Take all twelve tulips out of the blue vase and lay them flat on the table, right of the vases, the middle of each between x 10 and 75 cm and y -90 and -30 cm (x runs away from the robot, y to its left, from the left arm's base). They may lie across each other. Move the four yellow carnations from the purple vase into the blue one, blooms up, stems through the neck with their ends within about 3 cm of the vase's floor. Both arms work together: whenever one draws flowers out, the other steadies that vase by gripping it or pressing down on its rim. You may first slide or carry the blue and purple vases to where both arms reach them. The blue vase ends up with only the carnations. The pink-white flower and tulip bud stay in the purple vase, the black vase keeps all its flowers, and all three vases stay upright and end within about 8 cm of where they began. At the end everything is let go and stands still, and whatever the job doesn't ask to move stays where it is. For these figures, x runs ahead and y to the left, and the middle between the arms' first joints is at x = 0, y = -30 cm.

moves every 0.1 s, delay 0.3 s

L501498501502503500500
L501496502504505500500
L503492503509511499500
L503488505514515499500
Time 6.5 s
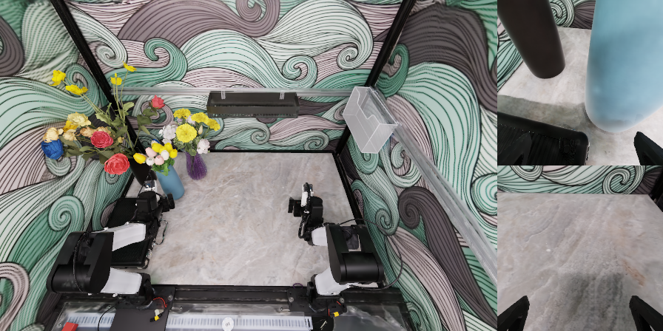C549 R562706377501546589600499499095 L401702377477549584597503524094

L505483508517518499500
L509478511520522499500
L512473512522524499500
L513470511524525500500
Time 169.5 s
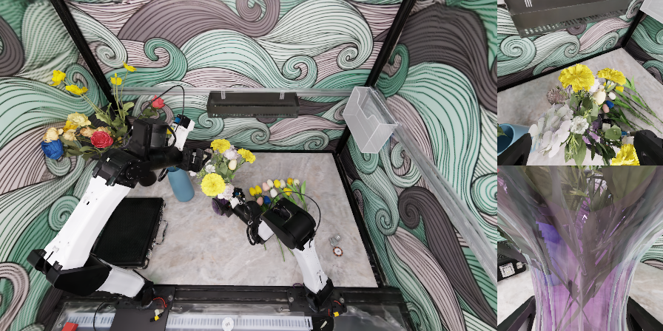C549 R472691375426496567568500574080 L461622368546554571587491451093

L505503510
L509507520
L514512531
L517512536500499500500
L515507533
L515505532503499498500
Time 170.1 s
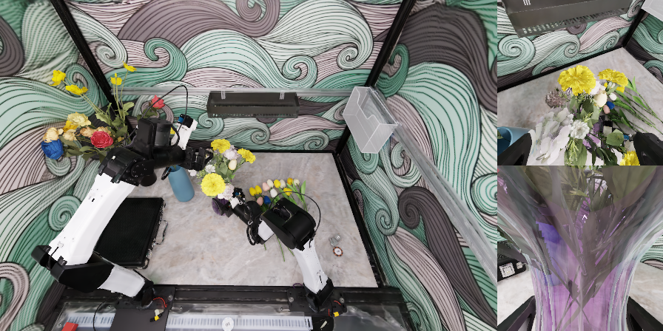C549 R472691375426496567568500574080 L463624372545555570587491451093

L514507531503499498500
L510503523503499498500
L510505521503499498500
L510507519503499498500
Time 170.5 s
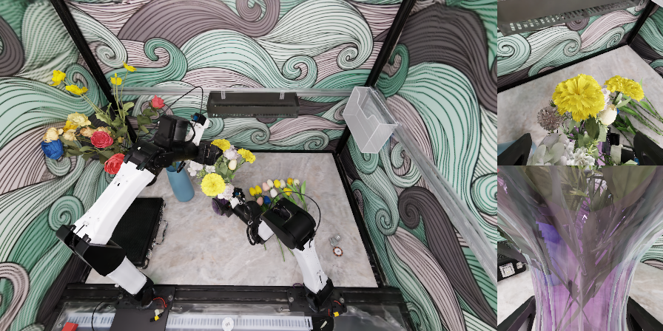C549 R472691375426496567568500574080 L469631382544557569587491452093

L511510519502499498500
L512517519
L508516513499500499495
L505511507499500499495
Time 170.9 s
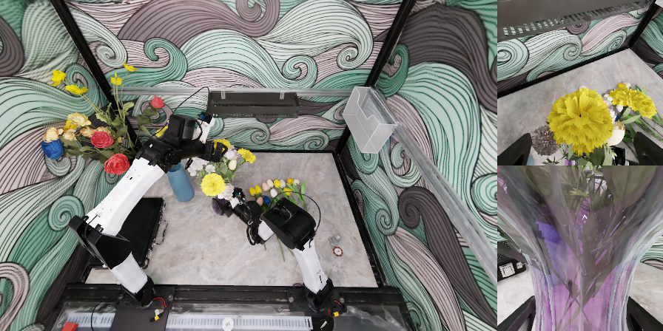C549 R472691375426496567568500574080 L472634389545555570587491452093

L502504503500500499494
L501501501500499499494
L500503500499499499494
L500504500499500499494
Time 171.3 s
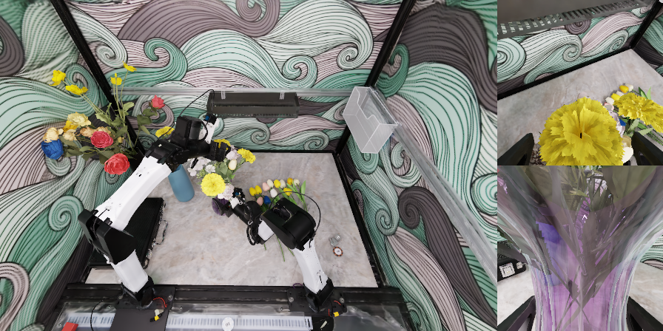C549 R472691375426496567568500574080 L474638393545555570587491452088

L500503500499500499494
L500501499499500499494
L499499500500499499494
L499499500500499500494
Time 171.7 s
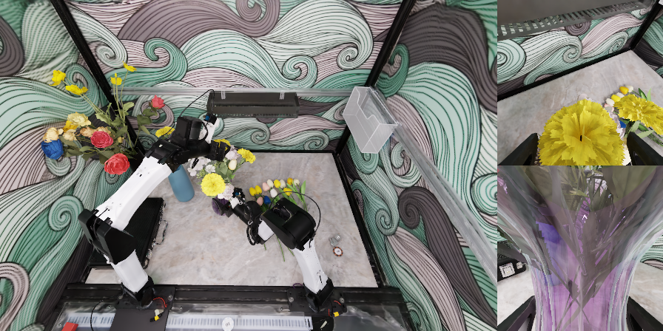C549 R472691375426496567568500574080 L475638393545555571587491452080

L499499500500500500494
L499499499500500500494
L500499499500500500494
L499499499500500500494
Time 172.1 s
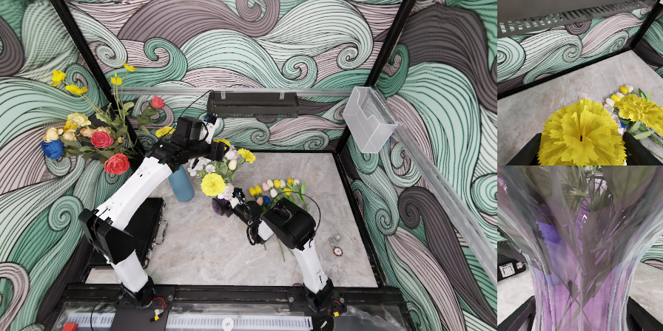C549 R472691375426496567568500574080 L475639393545555570587490452071

L499499500500500500494
L499499499500500500494
L499499499500500500494
L499499500500500500494
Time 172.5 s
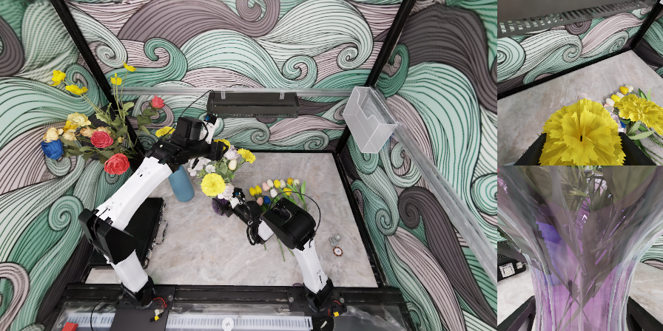C549 R472691375426496567568500574080 L475639393545555570587490452062

L499499500500500500494
L500499499500500500495
L500499499500500500495
L497487496502500500507
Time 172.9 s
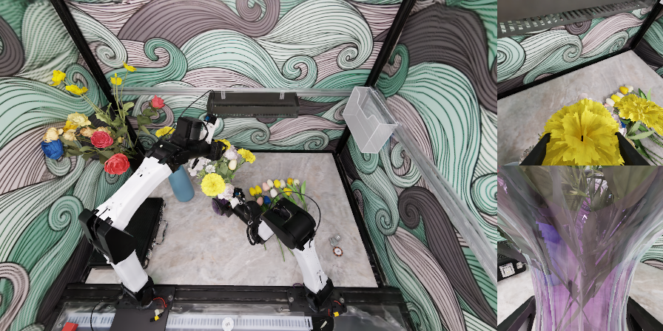C549 R472691375426496567568500574080 L475639393545555571587490452056

L495476493504499499500
L491456487506498497500
L487436482510498496500
L484422476512498494500
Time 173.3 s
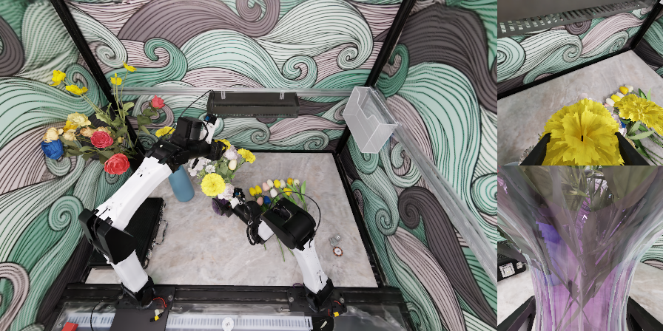C549 R472691375426496567568500574080 L475639393545555570587490452056

L482420472513497494500
L480427468513497494500
L479437466512496495500
L479445463513496495500
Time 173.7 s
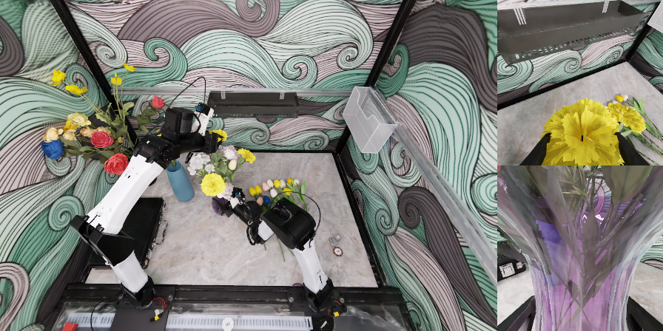C549 R472691375426496567568500574080 L472622389546547576588490453056

L478445461514495494500
L479448461515495493500
L480454465515495494500
L482456467516496493500
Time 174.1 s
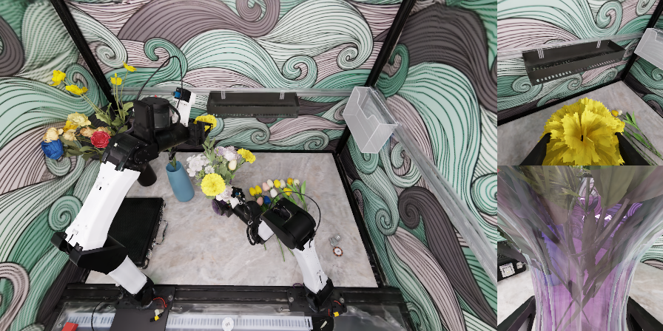C549 R472691375426496567567500574080 L466601379546533583588491454056

L483456469516495493500
L483452467517495493500
L482446464518495492500
L480443462518495492500
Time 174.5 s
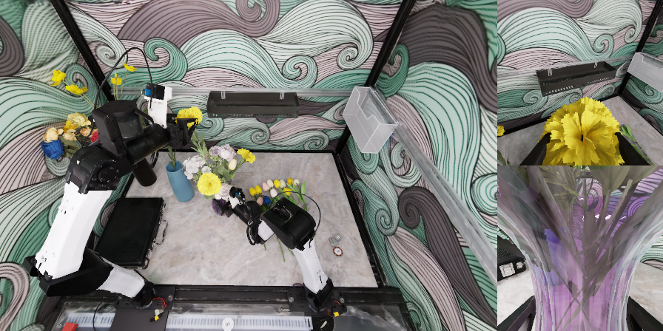C549 R472691375426496567567499574080 L459587366545517588589491456056

L478440460518494492500
L469442460518492493500
L461448461517489495500
L454464469513485499500
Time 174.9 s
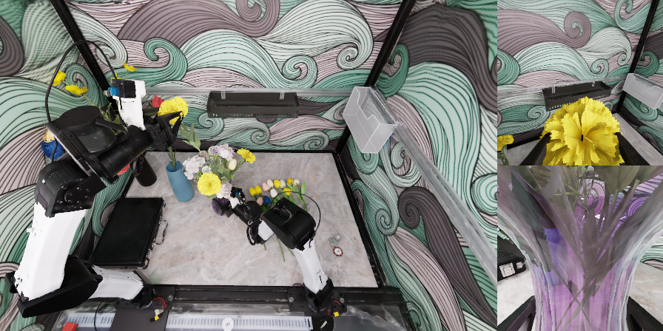C549 R472691375426496567567499574080 L455572354543499590590490457056

L454477475509484502500
L455487482506483504500
L460494487503484506500
L466499491501486507500
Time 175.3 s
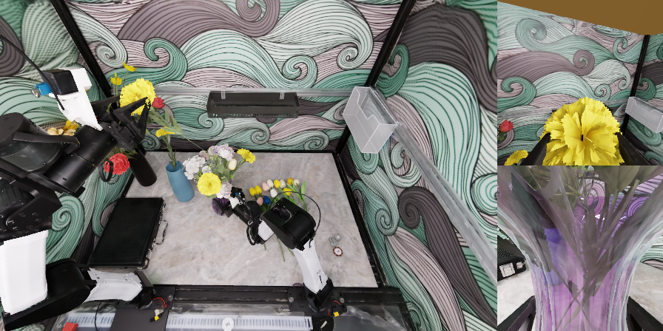C549 R472691375426496567567499574080 L444557341535481592593491463056

L471502493500488507500
L475503495500490506500
L481505498499492506500
L490505501498495505500
